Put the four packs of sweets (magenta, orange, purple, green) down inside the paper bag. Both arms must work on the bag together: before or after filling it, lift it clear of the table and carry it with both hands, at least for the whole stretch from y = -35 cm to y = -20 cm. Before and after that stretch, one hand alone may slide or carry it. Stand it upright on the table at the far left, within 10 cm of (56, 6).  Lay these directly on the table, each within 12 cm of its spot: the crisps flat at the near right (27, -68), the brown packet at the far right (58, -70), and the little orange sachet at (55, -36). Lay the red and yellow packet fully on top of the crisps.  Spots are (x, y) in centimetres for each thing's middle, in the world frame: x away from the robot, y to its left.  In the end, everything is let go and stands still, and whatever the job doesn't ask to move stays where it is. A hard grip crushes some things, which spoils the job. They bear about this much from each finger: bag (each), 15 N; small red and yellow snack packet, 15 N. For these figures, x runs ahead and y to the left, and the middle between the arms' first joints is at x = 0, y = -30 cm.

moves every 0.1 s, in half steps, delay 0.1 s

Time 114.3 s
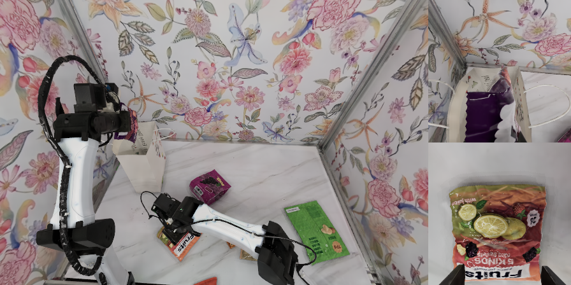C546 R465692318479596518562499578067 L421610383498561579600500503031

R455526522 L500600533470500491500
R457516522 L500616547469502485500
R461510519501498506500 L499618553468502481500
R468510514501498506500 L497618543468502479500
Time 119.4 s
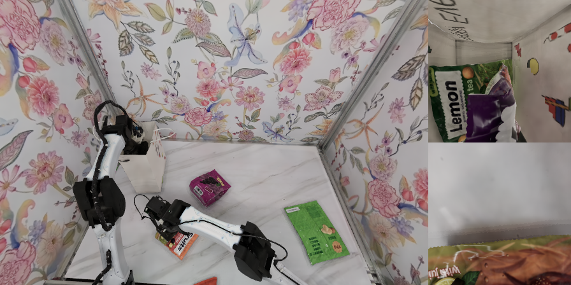C546 R455704322478596518562499579052 L421674392517593533598481503031

R502504500
R502504500
R502504498
hold
hold
R502504500
R502504500
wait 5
R502486500 L500500502502500500516
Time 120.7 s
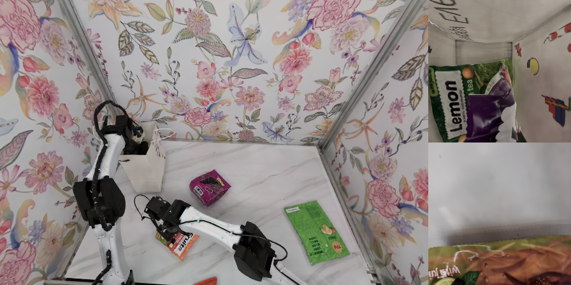C546 R455704322478596518562499579052 L421674392517593533598481503031

R504472499 L500500502502500500516
R506458497 L501470508506498499510
R502446498 L502440514512498498500
R498436500 L503414520518498499500
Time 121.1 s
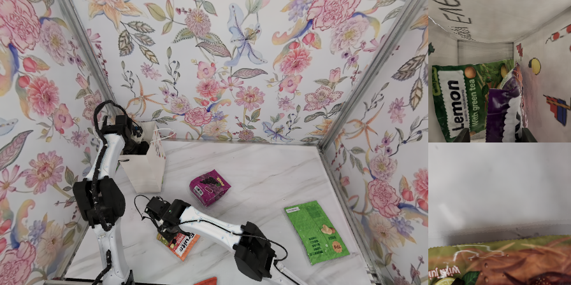C546 R457703322480597517562499579052 L420670393516592535598482503046

R498444500503500506500 L502440514512498498500
R500444500 L506454499509496496500
R504444499 L506458489509496496500
R502430500503500506500 L506436487516494497500
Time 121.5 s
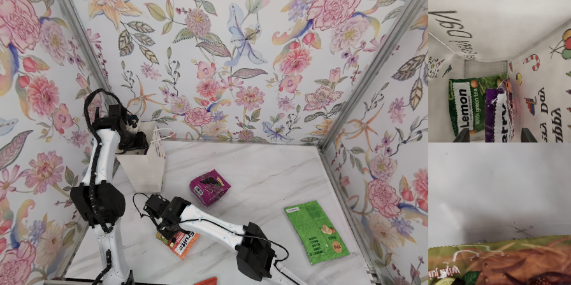C546 R457698321481597517562499579052 L420659395515589544598482503046

R498438500503500508500 L505434493518496497500
R504444501501506508500 L506420497524496500500
R511446504497512509500 L504420497525496504500
R514436508498518513500 L504414497527496505500
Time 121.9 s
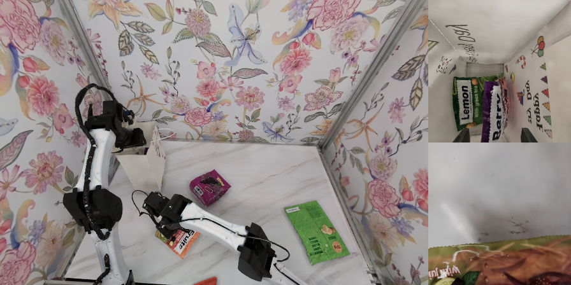C546 R458695321480597517563499578052 L420647392513584552598483503046

R509436505500514514500 L502436502521496504500
R510426512501520516500 L506434499522498508500
R507416519500524522500 L506430497523498514500
R506410523501530526500 L505414493526498518500
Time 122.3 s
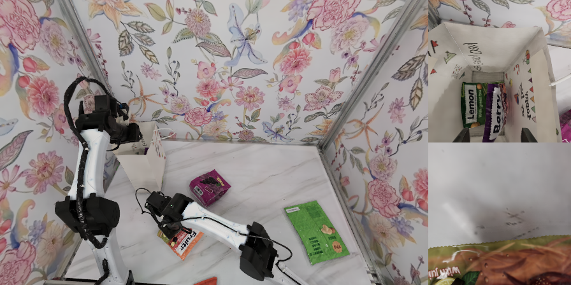C546 R460694321482597515569502573052 L419638390508580560599487504046

R505416519502524524500 L508424497523500514500
R504418522502526524500 L508420486525500516500
R502420524503526526500 L507424472521502517500
R505422528501530526500 L508420464522502520500
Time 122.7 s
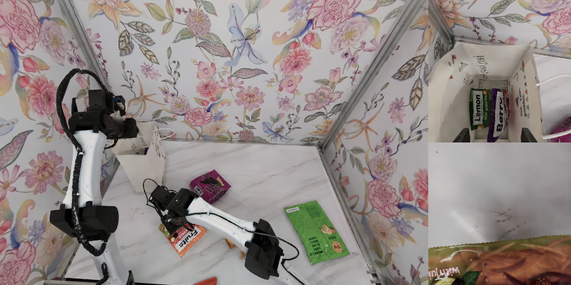C546 R462690324479596516577507563052 L419626387502574568600493505046

R504426524502526524500 L508438476517504517500
R503420528501528526500 L519450470516502511518
R507418529501532528500 L530462464514502508518
R507420529501532526500 L534468465513502504510
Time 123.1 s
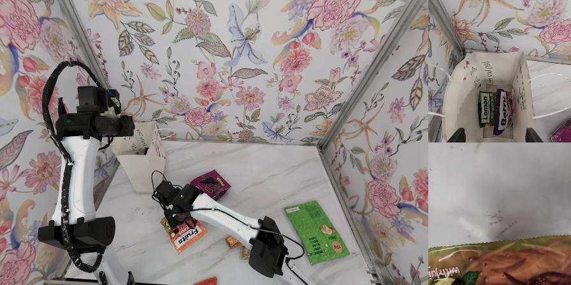C546 R464687327476596516584513552052 L421617379497568573600499505063

R512418534501536528500 L544460462518502499500
R511416539501538530500 L550460459523500492500
R510420533501534528500 L549472465519498491500
R510418535501534530500 L555478466520498486500
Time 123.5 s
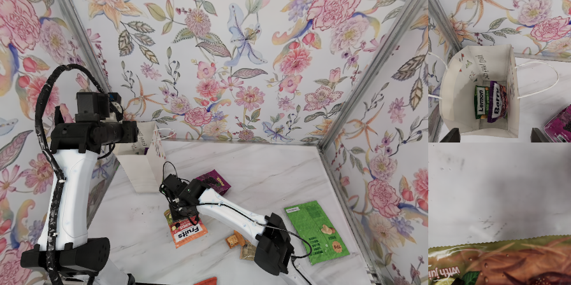C546 R468684331473595518591519536052 L428612369499564577600498503063

R508418535501536530500 L559484467521498482500
R510420533501534528500 L560496469519498482500
R511418537501534530500 L561494467520498478500
R515418536501534530500 L563494468524498475500
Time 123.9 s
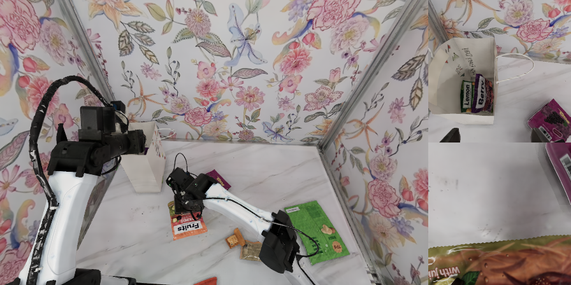C546 R471681335470593520594526520052 L437611360504559581600491502063

R516418534501534530500 L561498469522496476500
R514416534503536530500 L563502466522498474500
R514414534503536530500 L563502468523498471500
R514416534503534530500 L560508469521498470500
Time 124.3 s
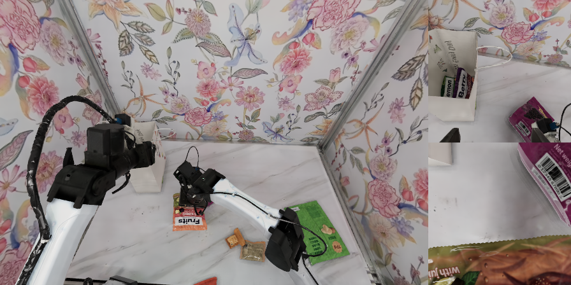C546 R475678340467592522594533502052 L447614350511552585598480499063

R516416536503534530500 L561510469523498468500
R520416535504536532500 L561510469522498466500
R518416531503534530500 L558512471521498468500
R522410531504536532500 L558510471522498466500
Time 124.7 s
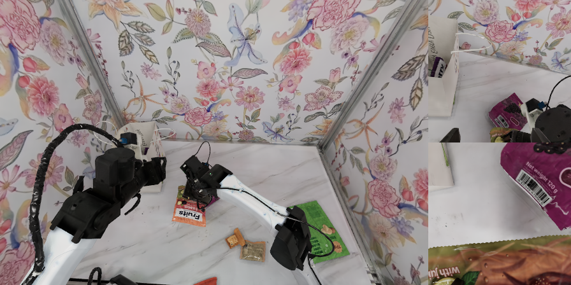C546 R479674344465590525591539485052 L456618341520544587594467495063

R522404533504538534500 L558512471522498464500
R521408527506534532500 L550512475520500466500
R525402528504536534500 L550512475520500464500
R529398525502538536500 L554514472520500462500
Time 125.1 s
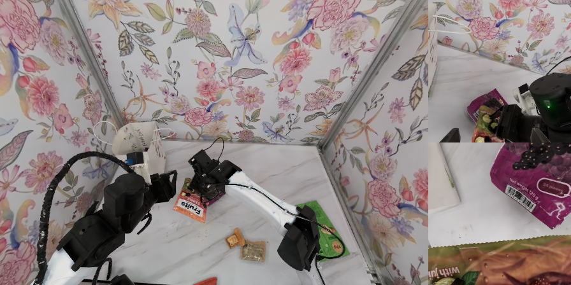C546 R483669348462588529583546468052 L464623333528535590589455489063

R524408520504530532500 L545510480516500467500
R529400517504534534500 L543510480514500467500
R529396513502534534500 L540506483514498465500
R524404508503528530500 L536508485513500471500
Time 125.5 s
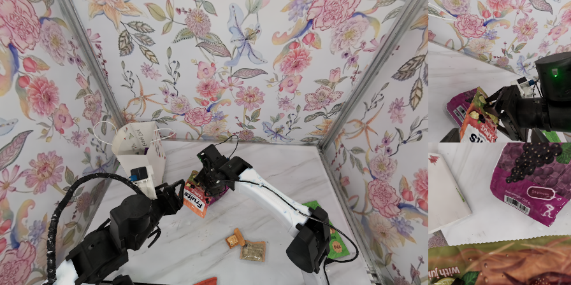C546 R488663350459585532571552453052 L471627328535525590581444484063

R523404506503526530500 L531506490510498474500
R522410500503524528500 L524500498510496478500
R522416496503522526500 L524502498509498480500
R519418495505520526500 L524506498507500484500
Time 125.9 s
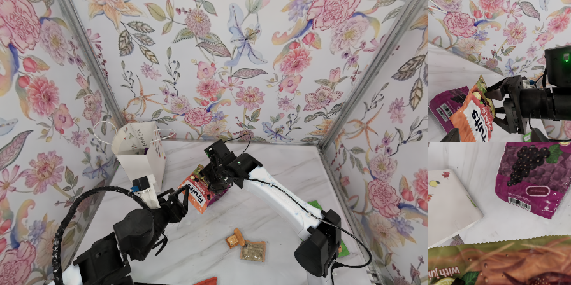C546 R492657350456583535560556443052 L474628325538518591575437481063

R514428498508514521500 L518504501504500487500
R510432498507512519500 L513498502503500491500
R508432501509510519500 L511498502503500493500
R510432500507510519500 L511500502
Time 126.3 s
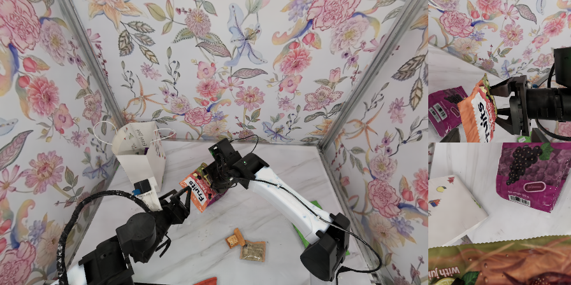C546 R493654349455582535554557438052 L475629325538516591573435480063

R512428498509510519500 L511500502
R514424498510510521500 L513502502
R511428496509508519500 L510506500
R508434499511506516500 L508508501
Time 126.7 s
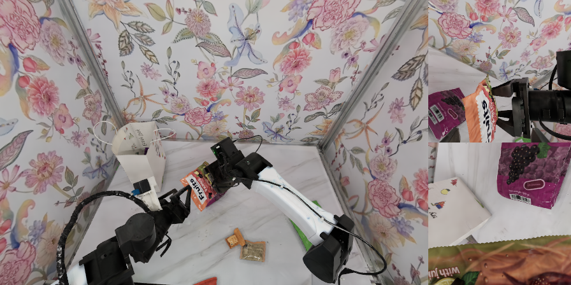C546 R495652349454581536549558435052 L476628325539514591572434479063

R504442501511504514500 L504506501
R504446501512504512500
R504446501512502512500
R504446501512502512500
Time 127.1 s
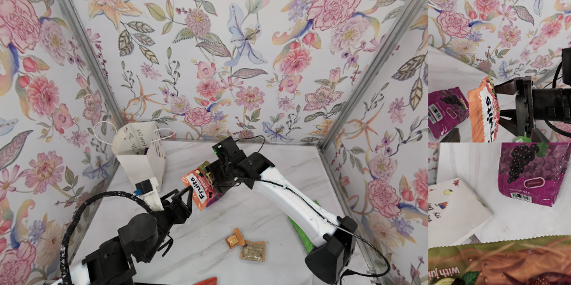C546 R495651349453580537548558434052 L477629325539514591572434479063

R501448504512502510500
R501462504510500508500
R497482505505500505500
R497494507
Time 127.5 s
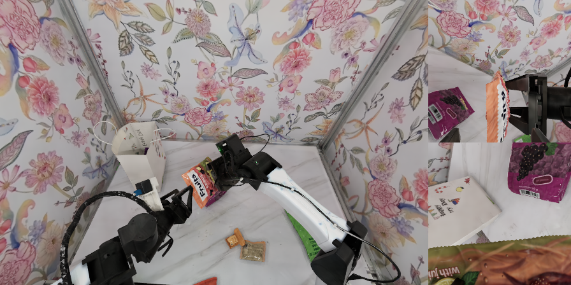C546 R496645349450576541544563436052 L477629325539514591572434479063

R497500505
hold
hold
hold
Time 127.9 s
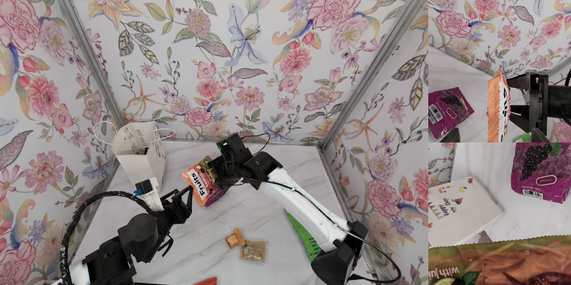C546 R495644349449576541544564437052 L477629325539514591572434479063

L514508520
L525514538
L525514538
L527512538
L526504530505504495500
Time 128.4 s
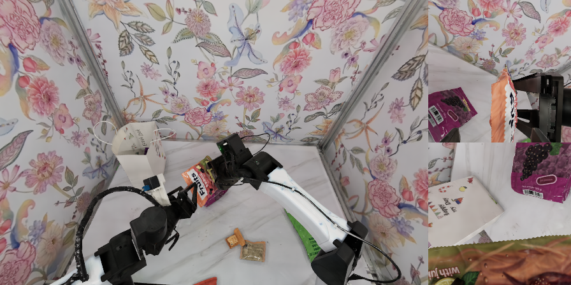C546 R495644349449576541544564437052 L480634331537518591575436483063

L521496529507502493500
L519498527507502495500
L516498524506502497500
L514496520506504497500
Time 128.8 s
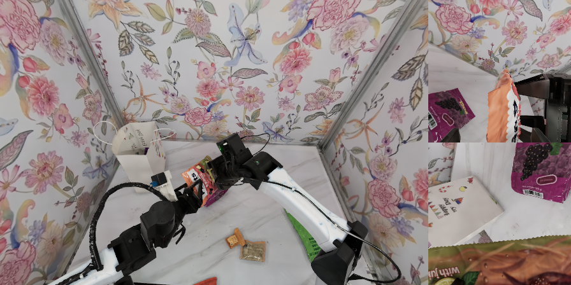C546 R495644349449576541544564437052 L483635335537516592573434482063

L513496516
L513496516
L510498512
L508498513
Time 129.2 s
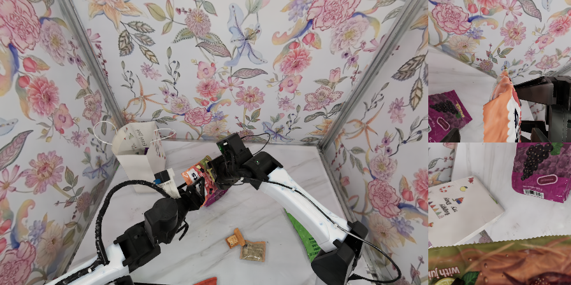C546 R495644349449575541544564437052 L485635337537515591573434482063

L508496511
L506496509504502501495
L505496507502502502495
L503494506502502502495
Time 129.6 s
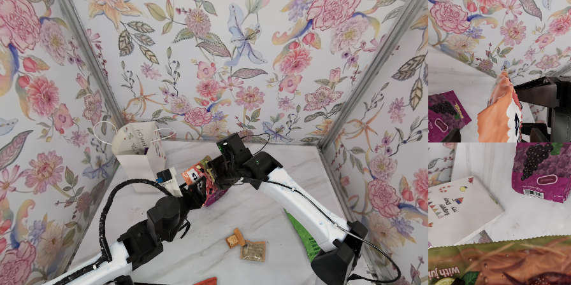C546 R495644349449576541544564437052 L486636338538515591573434481059

L501492504504502501495
L501492504504502501495
L501490504504502501495
L500492502502502500495
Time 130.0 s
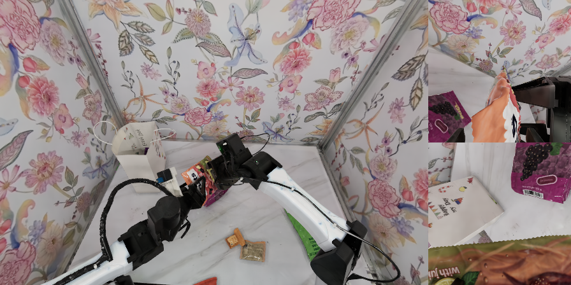C546 R495644349449576541544564437052 L486636339538515591573434481053

L502494502502500500495
L502496500502500500495
L500496500502500500495
L500496500500500500495
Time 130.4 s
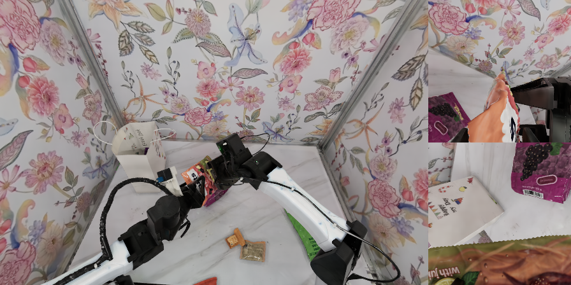C546 R495644349449576541544564437052 L486635339538514591573435480046

L500498500500500500495
L500498500500500500495
L500498500500500500495
L500498500500500500495
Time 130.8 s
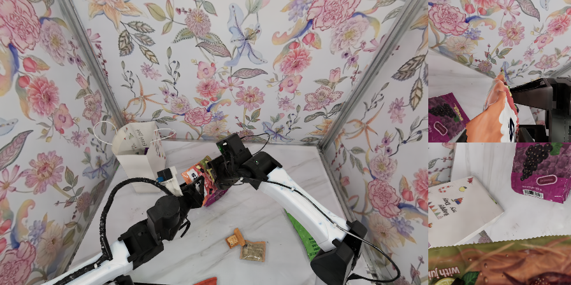C546 R495644349449576541544564437052 L486635339538514591573435480040

L500498500500500500495
L500498500500500500495
L500498500500500500495
L500498500500500500495
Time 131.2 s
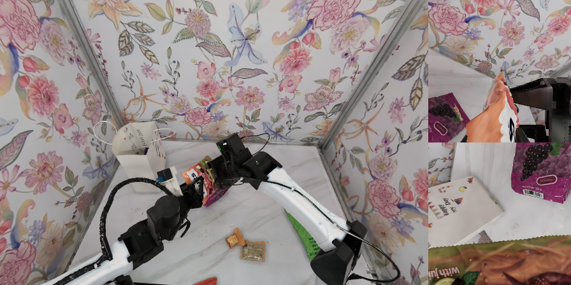C546 R495644349449576541544564437052 L486635339538514591573435480033

L500498500500500500495
L500498500500500500495
L500498500500500500495
L500498500500500500495
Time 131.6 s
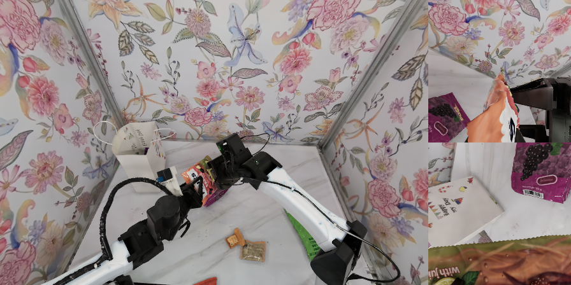C546 R495644349449576541544564437052 L486635339538514591573435480028

L500498500500500498495
hold
hold
L502496500500500498508
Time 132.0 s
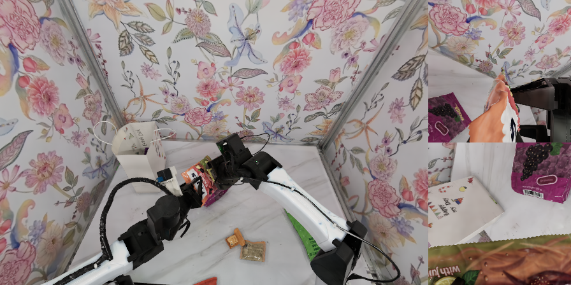C546 R495644349449576541544564437052 L486636339538515591573435480026

hold
hold
hold
hold
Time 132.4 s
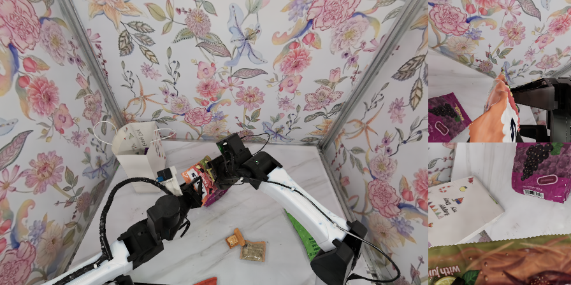C546 R495644349449576541544564437052 L486635339538515591573435480026

R502500498500500498514
R502500498500500498513
R502502498500500498508
R502504500
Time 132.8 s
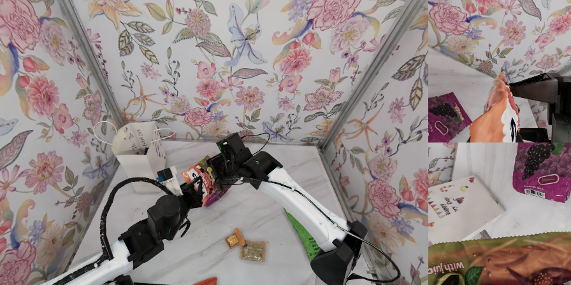C546 R495644349449575541544564437064 L486636339538515591573435481026

R504506499
R504506499
R517490491
R530474485
R546454474 L489490508501500504500
R561432467 L480484516497498509500
R562426463 L477484520498498511500
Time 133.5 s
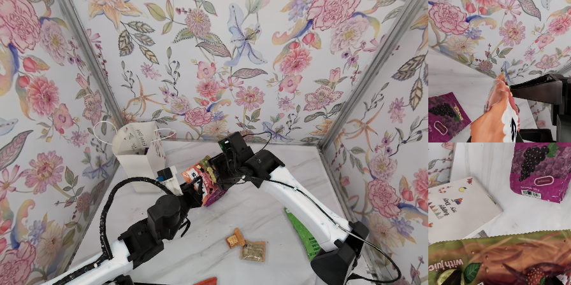C546 R499641348450577540544563436064 L486634340538515591573434481026

R554438440503486493530 L465480531495496519500
R546462417499472484530 L448482542491494528500
R531496401498464476517 L442478549488494533500
R521514399495462474500 L441480547484498535500
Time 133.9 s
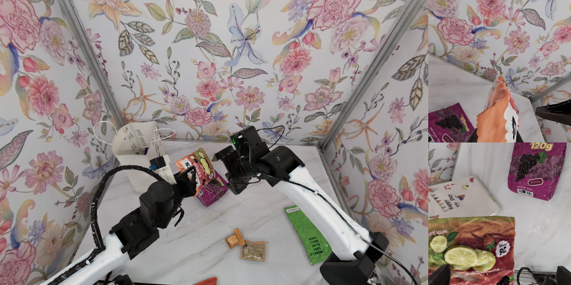C546 R506634342451578539552562441093 L478626347531518593577438486026

R510520407496466476500 L455498534484502533500
R506532408496466476500 L457506532480504536500
R504542410496468476500 L453508533478504536500
R505546412496470476500 L449500535480502534500
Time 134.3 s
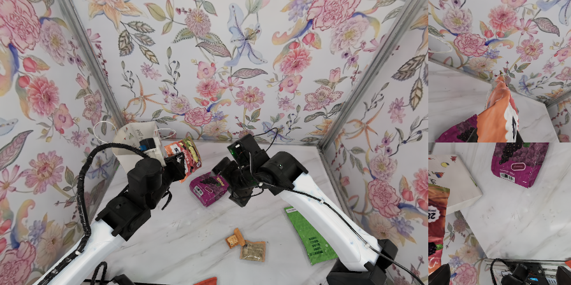C546 R504638329453584528568554450093 L469620354526527593585448491026

R503544414498470476500 L444494536481502532500
R502544418498472478500 L443496534479502532500
R502550418498472476500 L442496537479502532500
R502554418500472476500 L439500535479504532500
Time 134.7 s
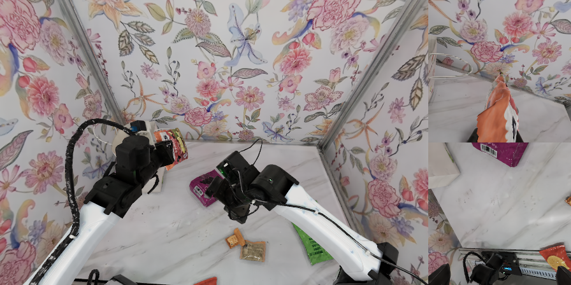C546 R501646316458589519580546461093 L458613362519535592591458497026

R502554420500472476500 L439502533479504532500
R504554422500474478500 L437504532477504532500
R509534448501482486500 L461512519482506526500
R509536450503482485500 L458514518482506524500
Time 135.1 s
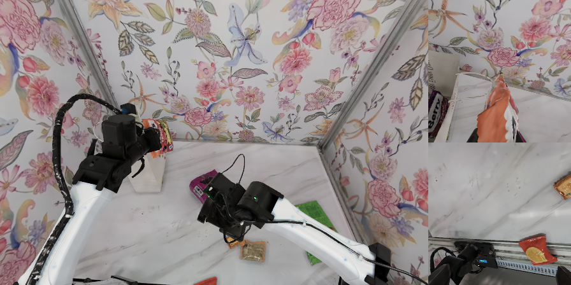C546 R499655304466594510590535473093 L448608369512541590595469501026

R505538446503480485500 L454514518480506524500
R500548433503474481500 L439502531482504526500
R501536449501480486500 L453508523485504521500
R504540453503482485500 L458518518483506519500
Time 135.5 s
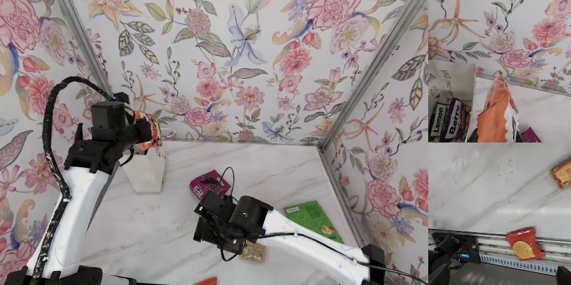C546 R497661295472596506594529485093 L439605374507546588598478503026

R504552453503480483500 L456522518481506520500
R503568438502476477500 L444514528481504522500
R503552451501480482500 L457520520485504519500
R502556455501480482500 L462528515483504517500
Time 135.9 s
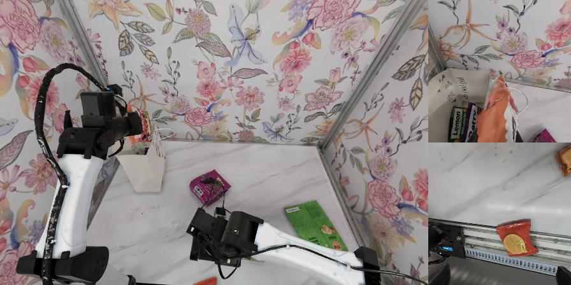C546 R495667286477597504597523496093 L431604378503550587599486505026

R504562455500480480500 L462532513483506517500
R506574444500476476500 L451524523485504519500
R505578436499472474500 L451528523485504517500
R508570444500472476500 L462536517482504515500
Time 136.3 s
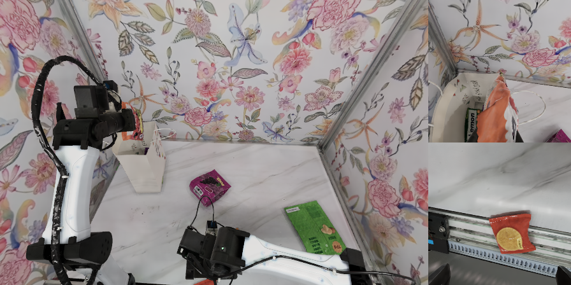C546 R493676278484599500598516508093 L425604381499553585600494505026

R512560455502476477500 L473538511482506513500
R516550465502480479500 L481536507484506511500
R519536478503488483500 L487530504487504506500
R522534484503488483500 L490526502491504504500
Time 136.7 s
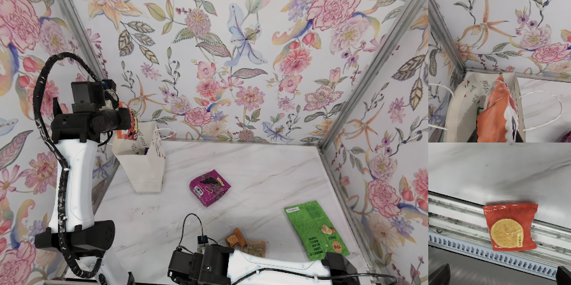C546 R492682271490600499598510519093 L421606383497557582600499504026

R524532486503488483500 L494524501491502504500
R524534484503486481500 L496522503492502501500
R525534481501486482500 L496522503492502501500
R525532483501488482500 L496522503492502501500
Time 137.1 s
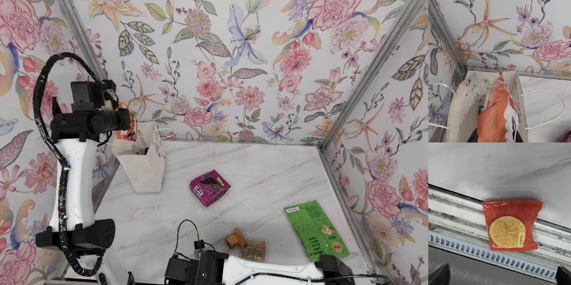C546 R491685269493600499597507525093 L421606382497558582600499504026

R526528485503488483500 L496520503494502501500
R526528485503488483500 L496516503
R526526487503490483500 L498512502
R527522493501494484500 L500508502
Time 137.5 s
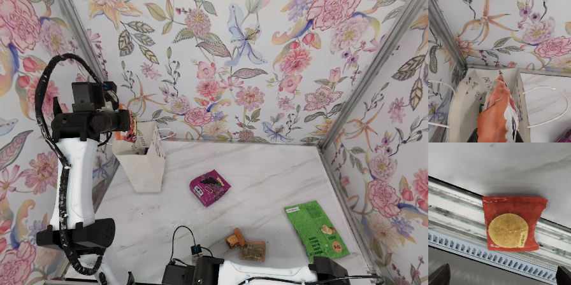C546 R491687267496600499595505530093 L421608383497560580600500503026

R528518497501496486500 L500504500
R526514499502498487500
R526512499502498487500 L500496500
R526514499502498487500 L500494500
